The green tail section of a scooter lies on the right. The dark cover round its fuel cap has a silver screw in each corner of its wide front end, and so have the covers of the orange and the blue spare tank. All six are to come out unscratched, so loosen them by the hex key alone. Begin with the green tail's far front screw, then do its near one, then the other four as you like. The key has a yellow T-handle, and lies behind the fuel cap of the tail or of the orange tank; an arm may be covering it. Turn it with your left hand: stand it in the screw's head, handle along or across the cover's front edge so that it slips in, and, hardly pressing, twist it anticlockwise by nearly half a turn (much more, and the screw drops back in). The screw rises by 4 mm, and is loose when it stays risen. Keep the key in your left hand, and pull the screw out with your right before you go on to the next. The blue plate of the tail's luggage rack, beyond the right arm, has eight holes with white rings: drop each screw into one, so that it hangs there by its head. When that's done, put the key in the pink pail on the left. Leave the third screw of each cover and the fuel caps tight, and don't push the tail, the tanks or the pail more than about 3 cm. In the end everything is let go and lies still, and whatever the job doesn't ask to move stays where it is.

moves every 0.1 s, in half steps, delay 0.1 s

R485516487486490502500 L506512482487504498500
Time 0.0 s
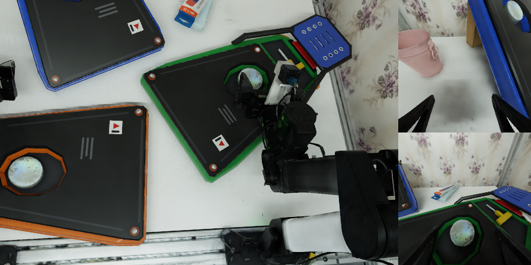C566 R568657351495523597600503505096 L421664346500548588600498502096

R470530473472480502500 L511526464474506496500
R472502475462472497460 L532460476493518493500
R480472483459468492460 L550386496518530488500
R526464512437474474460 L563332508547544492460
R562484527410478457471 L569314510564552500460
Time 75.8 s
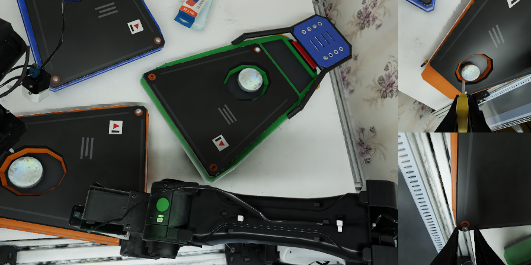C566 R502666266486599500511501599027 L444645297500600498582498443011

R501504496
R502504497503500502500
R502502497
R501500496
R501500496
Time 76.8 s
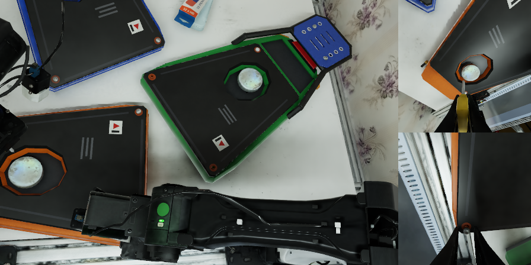C566 R502666265485599502511500599027 L445645297501600498582498443011

hold
hold
hold
hold
R500502500500498500480
R500500500500498500480
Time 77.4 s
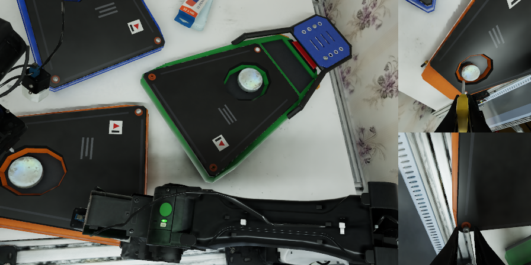C566 R502666266484599502511500599018 L445645297501600498582498443011

R500500500500500500490
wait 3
R503500500498500499500
R506502499500500497500
R511500498499500494500
R517496497499500492500
R521490498497500490500
R527482497499500487500
R530468497498500486500
R532458496496500485500
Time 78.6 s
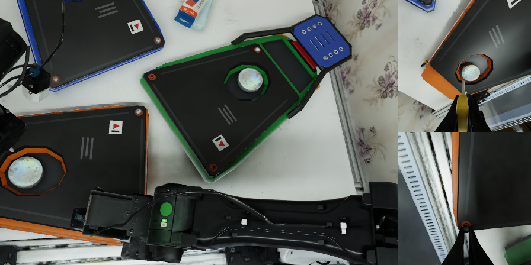C566 R502664266485599502511500599010 L445645297500600498582498443011

R525448503497502488500
R506438512498504496500
R486436544499510504500
R475440576500518507500
R482454618499528504500
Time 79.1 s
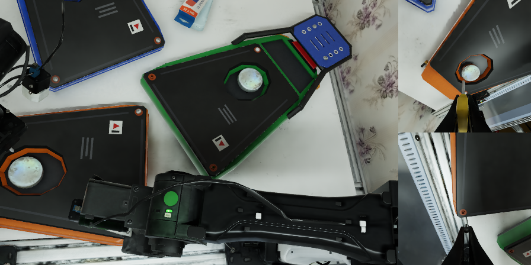C566 R502654271486599503517500599010 L445645297500600498582498443011

R487472641498534499500
R505488654496536495500
R515494657496534495500
R530492653497532498500
R539492651496532499500
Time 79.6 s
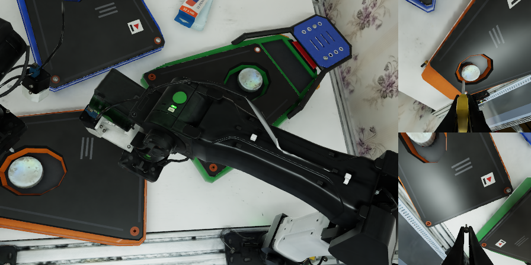C566 R503649303487599508545499590010 L445645297500600498582498443011

R552494646496532499500
R562496643494530498500
R578498635494530498500
R586500631493528500500
R598504620493528500500
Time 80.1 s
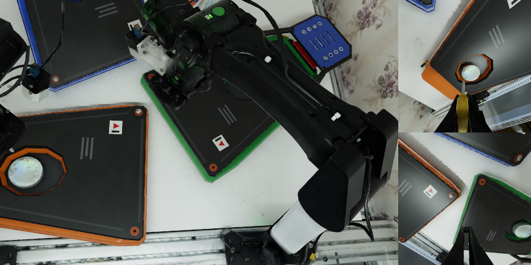C566 R516648332489599511565499576010 L445645297500600498582498443011

R605504615494528501500
R615506603494528501500 L502498504503500500490
R622506598494526501500 L504498508
R629508588493526503500 L519500518507506497490
R634510582493526503500 L532500528508512496490
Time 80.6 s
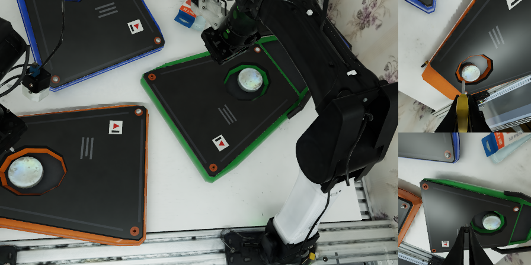C566 R541647355492599514582498557010 L445645298501600498582498443011

R640514566490526503500 L561502542505530496490
R643514559490526503500 L589502552504544498490
R646516544490524503500 L614506560500562500490
R650518534492524504500 L625508563499572502490
R652518526494524505500 L628508562495578504490
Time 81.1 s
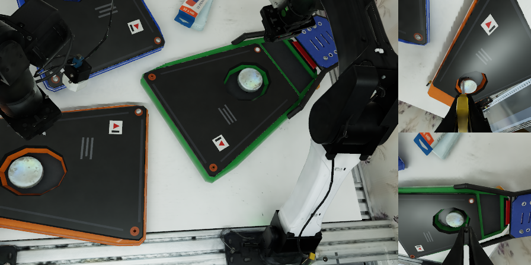C566 R573648370495599514593499537010 L459646308501600500568499427011

R654518525496524505500 L624506557494580505490
R653520527502522504500 L616510552493580507490
R648524528505520504500 L609514544491580509490
R622532522506514502500 L603520542496570505490
R599536520506508502500 L598526541502560501490
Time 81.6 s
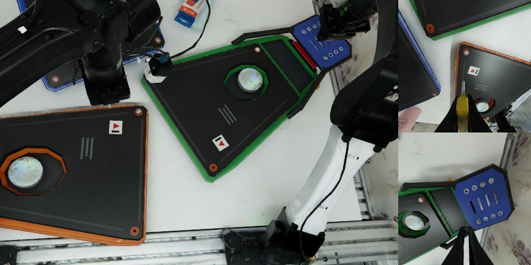C566 R607649375499598518598497517010 L487647325501600500527500404011

R558542502499502504500 L564528517499542502490
R528542495495498506500 L540528496496530505490
R508534496495496506500 L512522479494518508490
R501532496495496506500 L505514479495512506490
R500526500498496506500 L503512482496508505490
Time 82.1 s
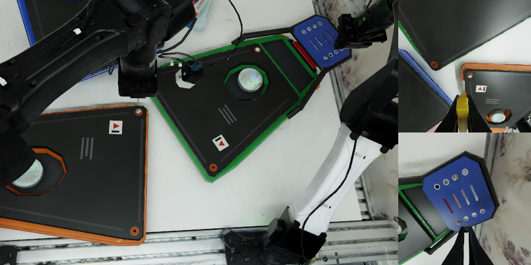C566 R617654373500599517599498514010 L498652330502600501506501400011

R502522501498498506500 L502512484496506505490
R500516503 L502512484496506505490
R500514503 L502512484496506505490
R503514502 L502514484495506504490
R503516502 L503514485495506504490
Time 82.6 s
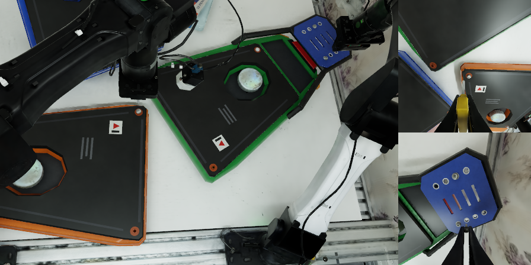C566 R617655374500599517599498514010 L498652330501600501506501400011

R503518500 L503514482495504504490
R502518497 L503514482495504504490
R502518497 L503514482495504504490
R501512498 L505512484498504503490
R502506501 L505510484498504503490
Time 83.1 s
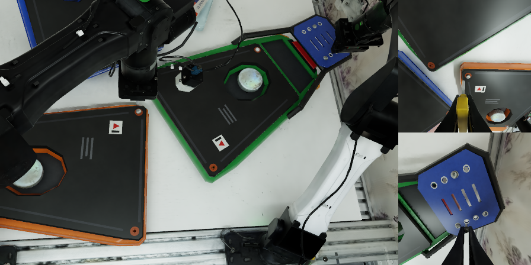C566 R617657373499599516599499515010 L498653330500600500506500400011

R502506501 L505508484
R500506500 L503502490
R500504500 L501498496
R500504500 L498496499
R500506500 L500494500
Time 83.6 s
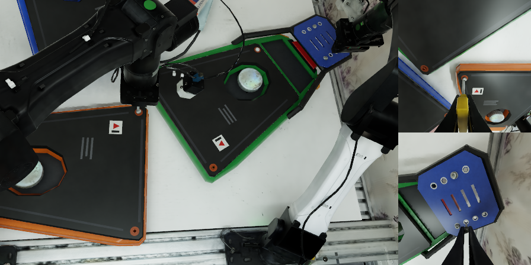C566 R618657374498598517599500515010 L498655328499600499504499400011

R500504500 L500494500
R500504500 L500494500
R500504500 L500494500
R500504500 L500494500
R500504500 L500494500
L500494500
L500494500
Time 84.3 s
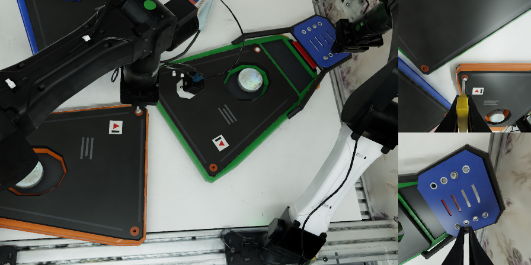C566 R617657374497599517599500515010 L498655328499600499504499400011

L500494500
L500496500
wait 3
R503500500 L502500497
R503500500498500499500 L505502494498502499490
R503502500 L504502495
R503504500 L504504495
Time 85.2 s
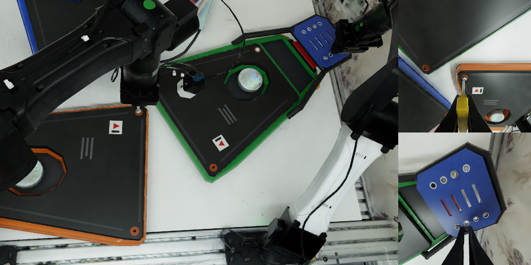C566 R617657374497599516599500515010 L498654327499600499504499400011

R502508497 L502508497497502500490
R502510497497500500500 L502510497
R502514497 L502514497496502502490
R502516497 L502518497
R502514497 L502518497
R501512498 L502516497
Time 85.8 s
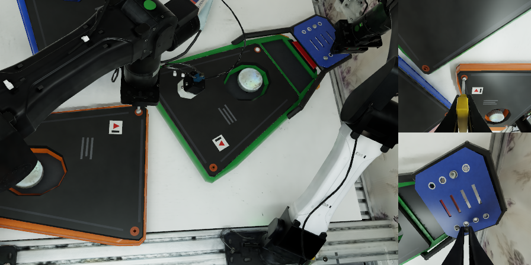C566 R618658374497599516599501515010 L499654327499600499503499400011

R501512498 L501516498
R501512498 L501516498
R501512498 L501516498
R501510498 L501516498
R501506498 L501516498
L501516498
L501514498
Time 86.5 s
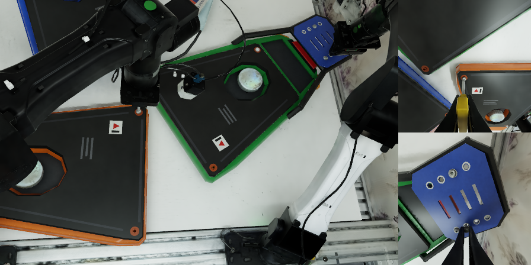C566 R618660373497599515599501515010 L499655327499600499503499400011

L501512498
L501506498
hold
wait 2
L500500500499486502490
L498500499499474502490
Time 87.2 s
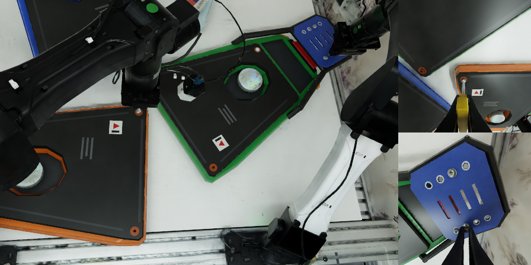C566 R618660373497599515599501515010 L499656327498600498503498400011

L498500499499442502490
L498500499499414502490
R500498500497500500509 L497498498499380502490
R500498500497500500509 L497498498500356503490
R497500493496500502507 L497496498500340503490
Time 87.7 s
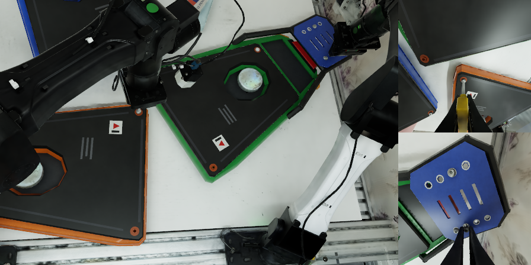C566 R618660373497599515599501515014 L499656327499600498542499409011

R495500486493500503500 L497496498500332503490
R491494479489500505500 L497494500500330503490
R488490469486500505500 L497494500500328503490
R491474491496500502500 L497494500500328503490
R495462514506498499500 L496494499500326503490
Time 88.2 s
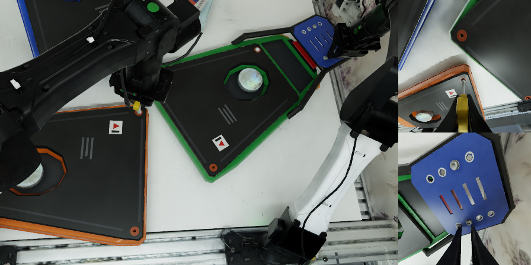C566 R617659371495599510599503515018 L500656326500600498599500483011

R477452542518496496511 L494496498500332503490
R453454558522492494511 L492498497499338504490
R396472548517486497506 L492496497499366504490
R351476546516480499500 L491496496499392504490
R319478525512478501500 L496486499500434500490
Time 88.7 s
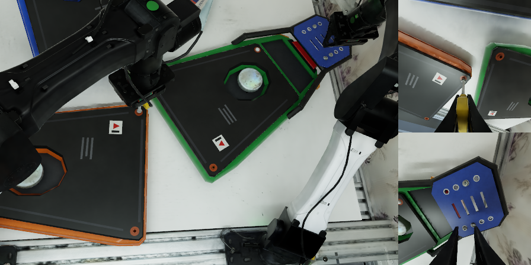C566 R606657377496599515597501522028 L500655327500600500570500572011

R317466514514480501500 L499478504504466498490
R324458501519482501500 L499464504507488493490
R329460495518484503500 L499454504511498491490
R331466481518484503500 L492442504514498488490
R329472473516484505500 L486430505516496485490
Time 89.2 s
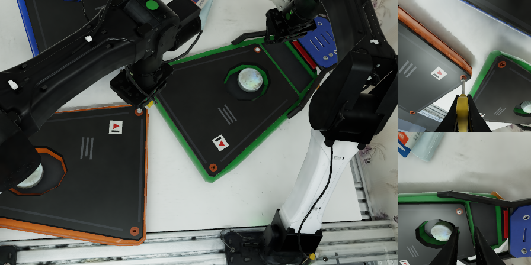C566 R572657375492599515592501539028 L500654327501600500561499579011

R331474457515484503500 L453426510515488486490
R335470452516484505500 L422432515511480491490
R341470440516484505500 L366450524504466501490
R346470430515484506500 L332466531500458507490
R354472419515484506500 L330476527497456508490
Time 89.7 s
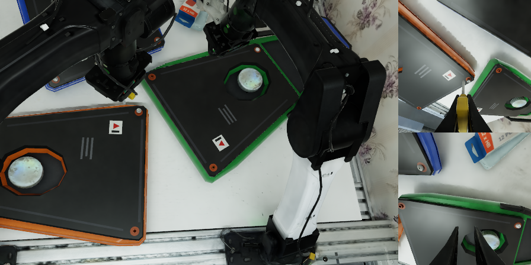C566 R538658363489598514584501555028 L488648327505600501553496585011

R357474411515484506500 L342478524500460507490
R361474405516482509500 L385476516501472506490
R362472400516482512500 L419474510505480504490
R380482406515486513500 L454474506508490503490
R397490413514488515500 L471474499506496505490
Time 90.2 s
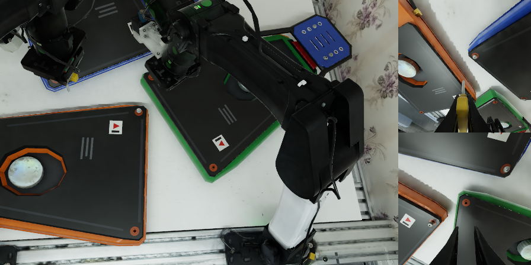C566 R510659341486598515572500570028 L464649332502600497532502595011

R432506436509494511500 L481472499508498503490
R457514457509500509500 L483472500508498503490
R481514479505504506500 L483472500508498503490
R495514486505504504500 L483472500508498503490
R495500496505504504500 L483474500508498503490
